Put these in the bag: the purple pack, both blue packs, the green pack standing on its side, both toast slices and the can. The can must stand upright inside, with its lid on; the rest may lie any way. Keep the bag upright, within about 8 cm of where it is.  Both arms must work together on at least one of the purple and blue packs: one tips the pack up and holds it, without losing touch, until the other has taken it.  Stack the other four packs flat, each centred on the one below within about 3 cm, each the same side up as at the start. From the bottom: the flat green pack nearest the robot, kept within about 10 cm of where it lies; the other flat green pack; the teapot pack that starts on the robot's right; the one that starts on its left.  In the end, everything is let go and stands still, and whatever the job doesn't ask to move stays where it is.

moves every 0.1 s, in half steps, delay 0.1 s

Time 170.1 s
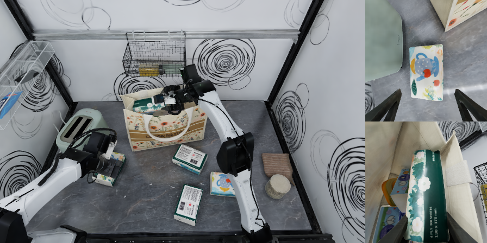C550 R477657411421556525479437575048 L425692355492590543595520476093

R487528495496500493500
R487532495496500493500
R485532494496498493500
R489524493497498495500
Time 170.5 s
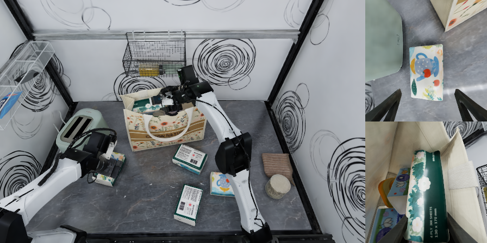C550 R475659412423558526478437575048 L425692355492590543595520476093

R493520494497498495500
R498518491495498497500
R500516492495498497500
R500516492495498497500
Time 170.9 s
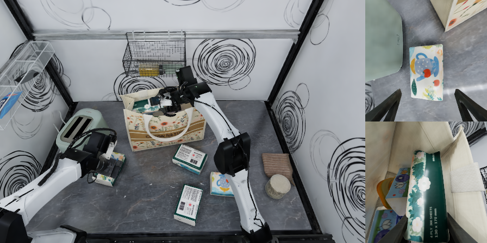C550 R474659412423558527478437574048 L425692355492590543595520476093

R498516491495498497500
R500516492495498497500
R500516492494500499500
R499512494494500499500
R501508494
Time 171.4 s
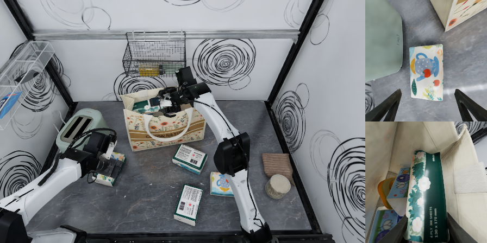C550 R474661412424559525477438575048 L425692355492590543595520476093

R501494496
R501494496
R501494496
R501494496
R500494498
R500494498
R500494498
R500494498
R499494498
R500494498
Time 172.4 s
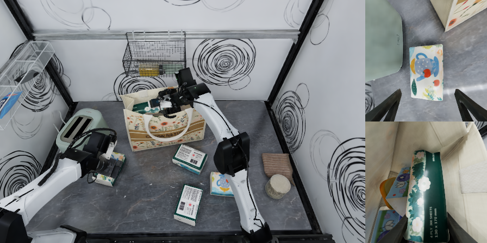C550 R474662411424560525476439576048 L425692355492590543595520476093

R500494498
R500494498
R500494498
R500494498
R500494498
R500494498
R500494498500500500519
R500494498500500500519
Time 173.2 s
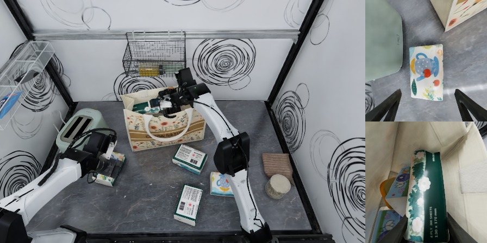C550 R474662411424560525477439576051 L425692355492590543595520476093

R500494498502500500512
R500494500
R500494502
R497498503
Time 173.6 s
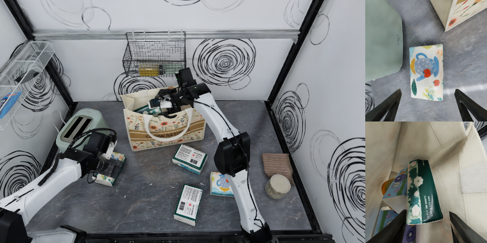C550 R474661410424560525477439576065 L425692355492590543595520476093

R514486501497500505500
R531468497491500510500
R547452495490502514500
R558438491490502516500
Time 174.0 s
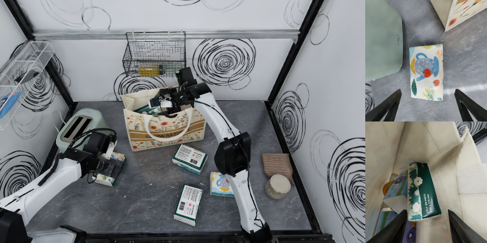C550 R475660410422558522478441577065 L425692355492590543595520476093

R555422486509502504500
R542422477522500493500
R536432459524506477500
R537442449522516466500
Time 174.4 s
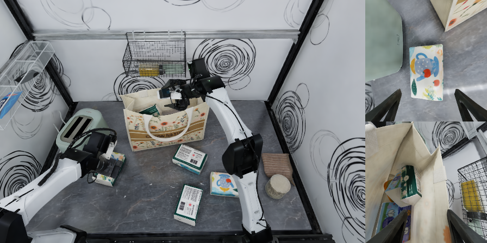C550 R483645408420553528482434573065 L425692355492590543595521476093

R543446440517528461500
R550446438516536459500
R559440442517542463500
R564438447516546469500
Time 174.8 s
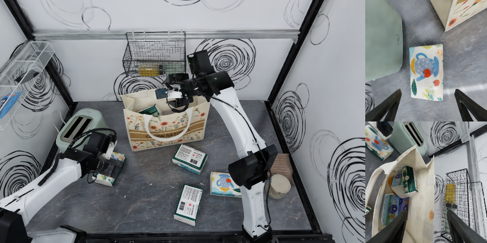C550 R487626394432558545479426564065 L425692355492590543595521476093

R554474474506538475500
R539508499498528481500
R526534521493520484500
R517544525491514486500
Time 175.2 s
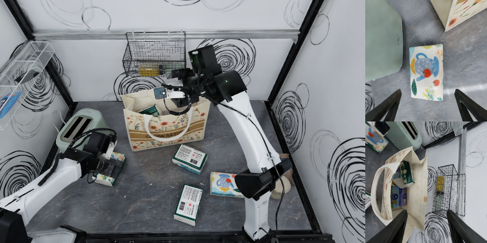C550 R492617388441558556482423562065 L425692355492590543595521476093

R511538521492510490500
R509534523494508490500
R506532520496506493500
R503526515497504495500
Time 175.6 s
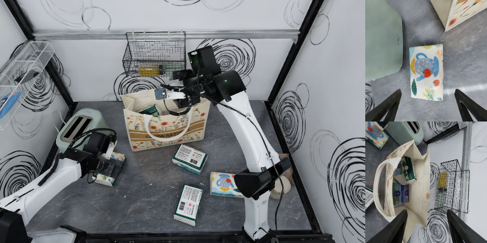C550 R493620389444561556482425563065 L425692355492590543595521476093

R502514509
R499504504
R499494504
R498494501
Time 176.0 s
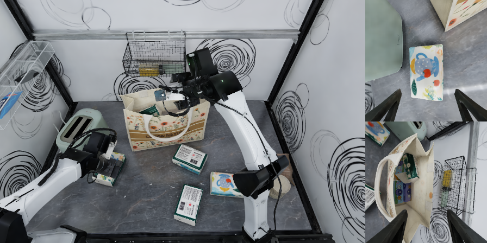C550 R493623391447563556481426565065 L425692355492590543595521476093

R498496501
hold
hold
R500496498
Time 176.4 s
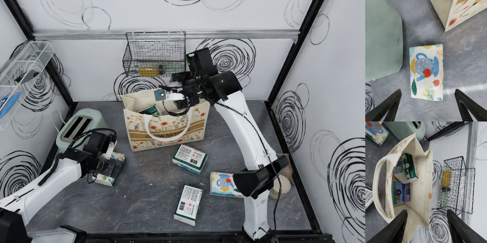C550 R493623391446563557481426564065 L425692355492590543595521476093

R501498496
R501498496
R501496496
R501490496
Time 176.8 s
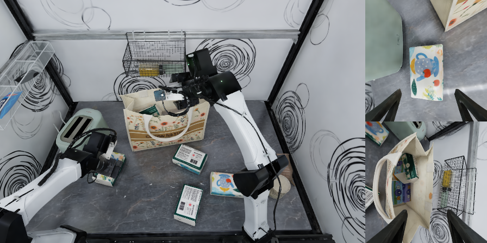C550 R493623391447563556481426565065 L425692355492590543595521476093

R501490496
R501490496
R501490496
R501492496
R501494496
R501498496
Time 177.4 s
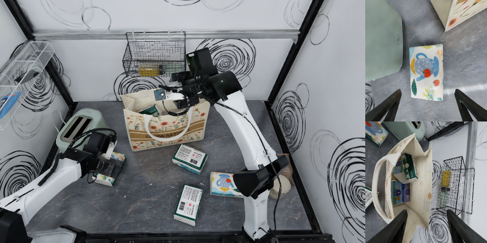C550 R493623391446562557481426564065 L425692355492590543595521476093

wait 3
R527506488493514504500
R554514480488530509500
R577520471483542512506
R584514477488550518506
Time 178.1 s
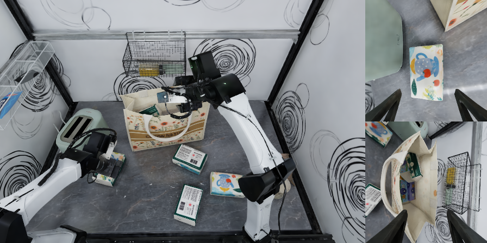C550 R500626386450566556488431571068 L425692355492590543595521476093

R557508495494538515500
R556520499492540515500
R558530499492542515500
R551536500491538510500
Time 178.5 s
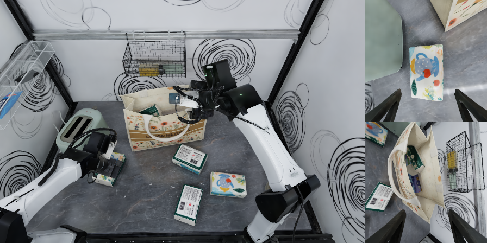C550 R510628381456566561507435575071 L425692355492590543595521476093

R559528493493540513506
R564522490496542516506
R559528493495538513500
R562530490495540513500
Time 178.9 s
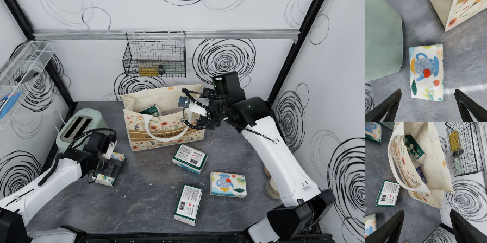C550 R518631377462566564522439576076 L425692355492590543595521476093

R562530490494542515500
R555536493493538513500
R562536488495540513506
R565538487494542515506
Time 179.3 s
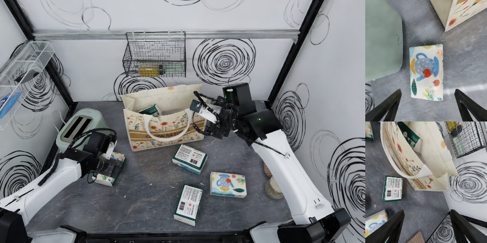C550 R527635373468567568538444573077 L425692355492590543595521476093

R558536489495538513500
R560534488497540514500
R563538486496542516500
R559540487495538511500
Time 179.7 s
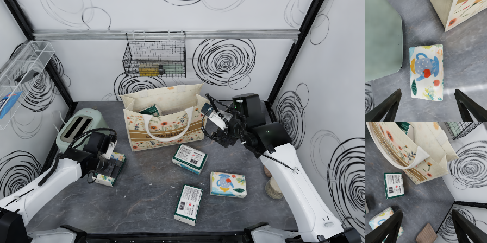C550 R537641368476567571557450566081 L425692355492590543595521476093

R563540484495540513506
R566542483495542513506
R559544485495538511500
R559544483495538513500
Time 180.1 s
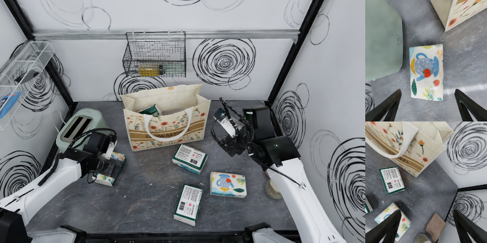C550 R546645363484567572569456557086 L425692355492590543595521476093

R564546480495542513500
R557542485495538511500
R558544481495538511506
R563548478495540513506
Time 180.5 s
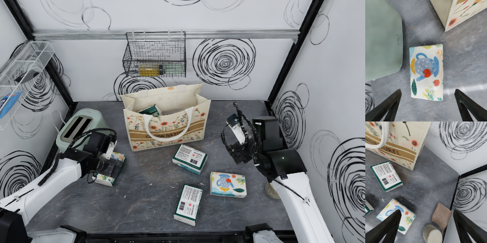C550 R554650358492568573581462545088 L425692355492590543595521476093

R556548480493536511500
R556548478493538513500
R559550475493540513500
R553550478493536511500
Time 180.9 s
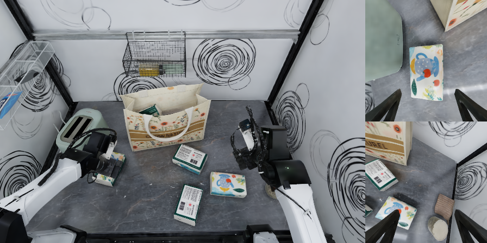C550 R564656353501569572591470527091 L425692355492590543595521476093

R554552474493538513500
R556554470493540513500
R549550477491534510500
R552552473491536512500
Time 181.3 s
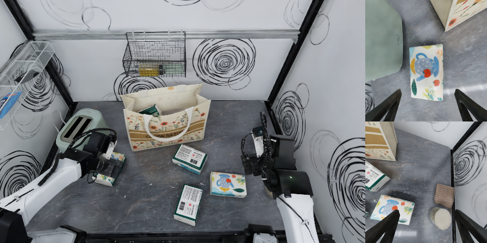C550 R572662349510571570596476511091 L425692355492590543595521476093

R554556470490538514500
R545552474491532512500
R543558473490534514500
R546560472492536515500
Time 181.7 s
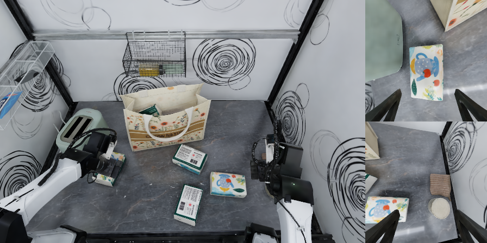C550 R580667343519573566598482492092 L425692355492590543595521476094

R536552478493530513500
R540554477495534513500
R544554478496536516500
R537550482497530514500
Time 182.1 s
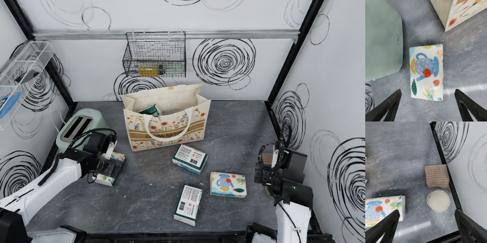C550 R586674339524576560597487477091 L425692355492590543595521476093

R537550484497530512500
R531544491497528512500
R533550489497530512500
R526540494498522510500
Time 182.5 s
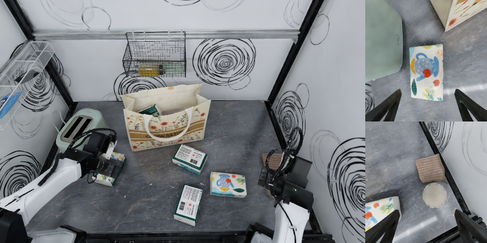C550 R592680335529579554591494460092 L425692355492590543595521476094

R521538497498518508500
R519534498498516508500
R519536498496516507500
R517536498496516507500
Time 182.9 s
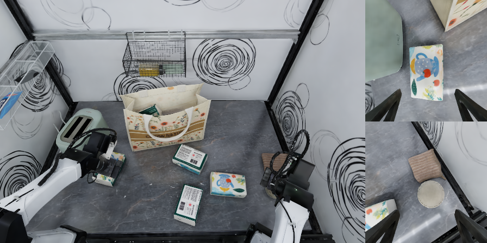C550 R594683334530580552588497453092 L425692355492590543595521476094

R515534499497514505500
R515532497497514505500
R517532498497514503500
R517532496495514503500
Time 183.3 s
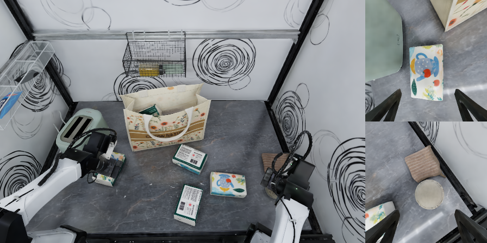C550 R596686334531581550585500448092 L425692355492590543595521476094

R514528495495512503500
R511522496496508501500
R509518496496506499500
R509518496496504499500
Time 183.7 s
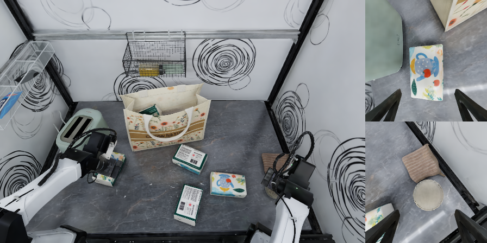C550 R597687334531581549584501446092 L425692355492590543595521476094

R507520496496504501500
R507520496496504501500
R505516497
R505508497
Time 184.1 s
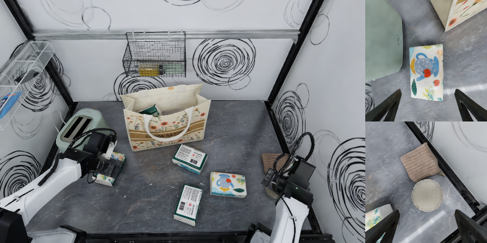C550 R597689334531582548583501445092 L425692355492590543595521476094

R504502499
R502502499
R502502499
hold
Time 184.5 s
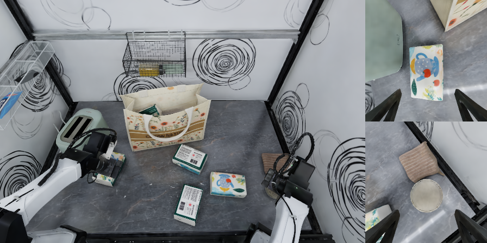C550 R598690334531582548583501444092 L425692355492590543595521476094

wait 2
R504516507
R510534517
R513548522
R514546526
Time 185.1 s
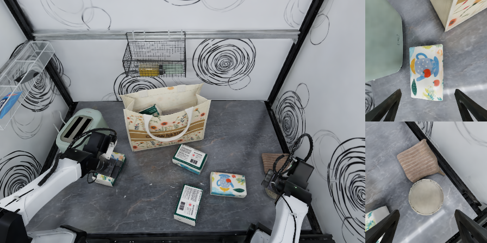C550 R598695335530584545583501444092 L425692355492590543595521476094

R513520524505500495500
R515512524508500494500
R513510524508498494500
R509520521
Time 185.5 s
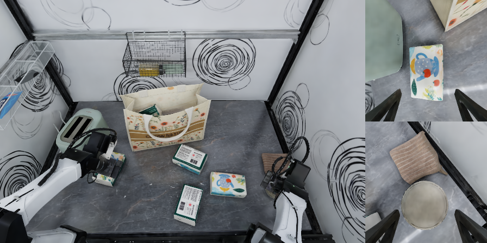C550 R600700336531584545582500443092 L425692355492590543595521476094

R505514514
R505508515
R505506515
R503512513
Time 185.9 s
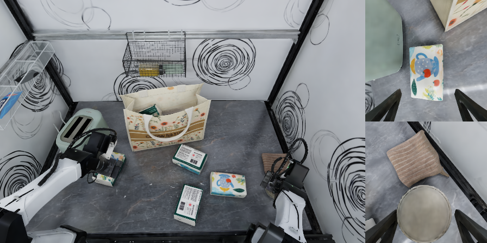C550 R601703338531583545582500443092 L425692355492590543595521476094

R502514511
R504514511
R502510511
R500506510
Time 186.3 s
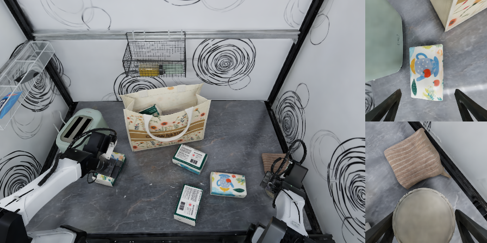C550 R602706339531583545582500443092 L425692355492590543595521476094

R500500508
R499500506
R497500503
R495502503
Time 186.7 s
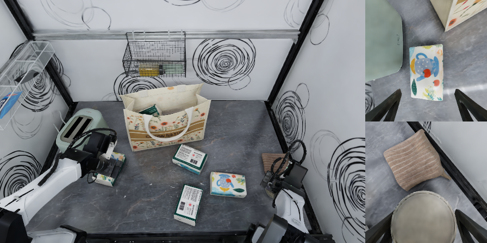C550 R603706340532583546582500443092 L425692355492590543595521476094

R495502503
hold
hold
hold
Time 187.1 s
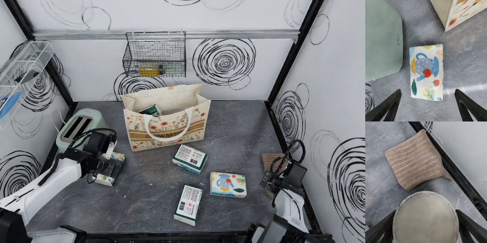C550 R602706340531583546583500444092 L425692355492590543595521476094

hold
R500500500500500500495
R500500500500500500495
R500500500500500500492
R500500500500500500492
R500500500500500500492
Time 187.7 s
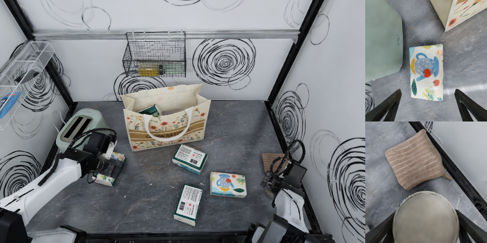C550 R602706340531583546583500444084 L425692355492590543595521476094

R500500500500500500492
R500500498500500500492
R500500498500500500492
R500500498500500500495
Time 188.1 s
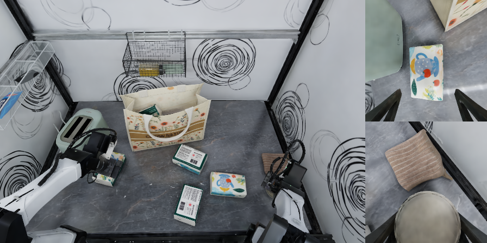C550 R602706340531583547583500444078 L425692355492590543595521476094

R500500498500500500495
R498476501500500500506
R497450503
R494406509
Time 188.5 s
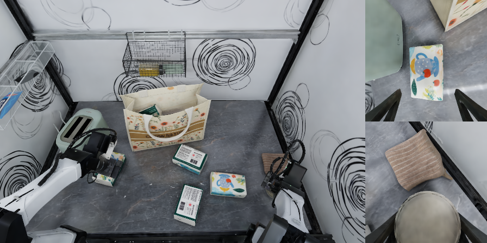C550 R602706340531583546583500444078 L425692355492590543595521476094

R494364517
R479346526507492497500
R461354524504482499500
R433380523501470502500
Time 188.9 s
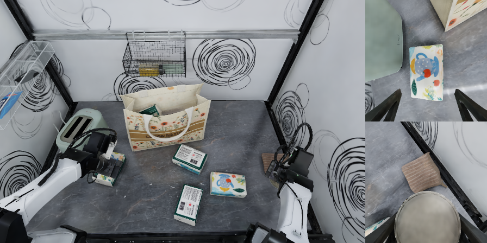C550 R601686344531581550585500447078 L425692355492590543595521476094

R415394529501462504500
R399402536503458503500
R396402541507456504500
R393406545507456504500
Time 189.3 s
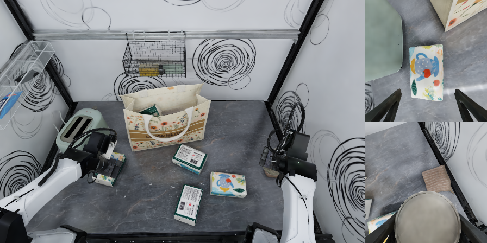C550 R588669351521579557594500465078 L425692355492590543595521476094

R394406547509458504500
R390406548511458505500
R390406548511460505500
R390406546513460505500
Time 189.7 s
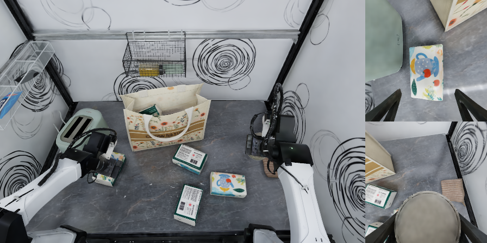C550 R570656359506577563600501490078 L425692355492590543595521476094

R388406547513462505500
R386408547514462503500
R384408547516462504500
R400418540514466503500
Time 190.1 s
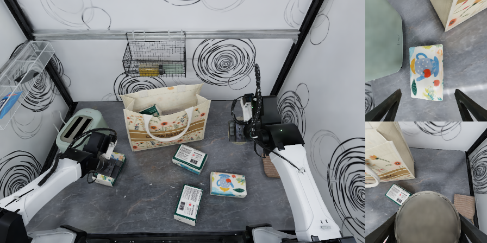C550 R551644368490574566599501513078 L425692355492590543595521476094

R416428534514470503500
R425434530512472503500
R444448520510478502500
R440448521512476503500
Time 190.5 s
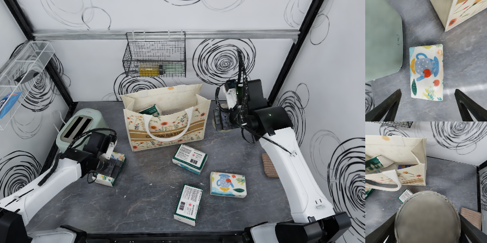C550 R538635374480571567596501527078 L425692355492590543595521476094

R433446521512474503500
R420438526514470503500
R435446522512476503500
R436452520512476503500
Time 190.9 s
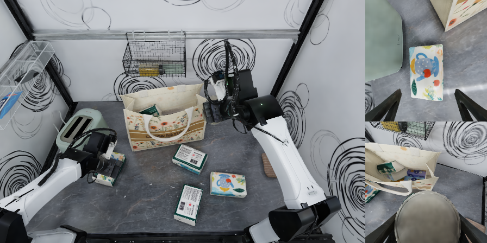C550 R528630379472569567593500538078 L425692355492590543595521476094

R433452521512474503500
R419446528516468504500
R433456521514474503500
R433462523514472503500
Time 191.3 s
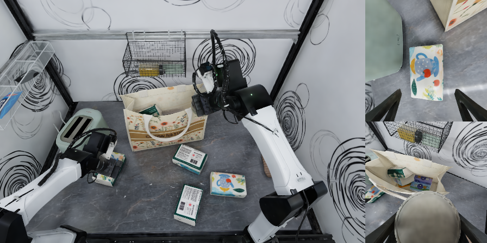C550 R518625384465567566588499548078 L425692355492590543595521476094

R428462526514470501500
R420456533516468504500
R430464525514472503500
R444478518512474503500
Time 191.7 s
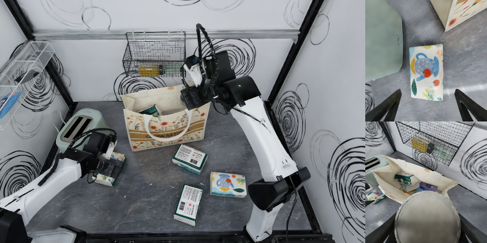C550 R508622389458564564582496558078 L425692355492590543595521476094

R456482514510474500500
R457482515512476503500
R459480515512478503500
R465484510509480504500
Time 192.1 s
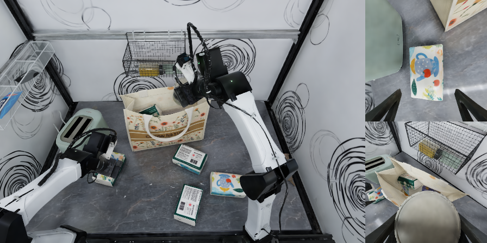C550 R503623393453563561576494565078 L425692355492590543595521476094

R467476511511482505500
R470476507509484504500
R470476505509484504500
R470480505509484504500
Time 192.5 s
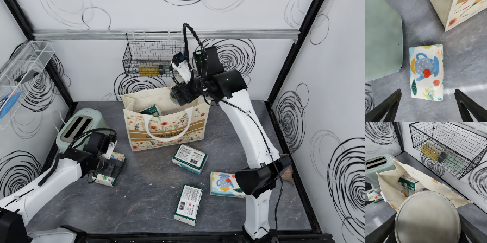C550 R500623396450562560572492569078 L425692355492590543595521476094

R473486502507486504500
R478484499507488504500
R482480498507490506500
R484476496507490506500
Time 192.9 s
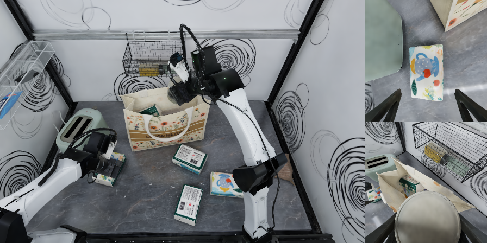C550 R498624397448562559570492571078 L425692355492590543595521476094

R484476496507492506500
R486476497507492506500
R488482497505494505500
R492488498503496503500
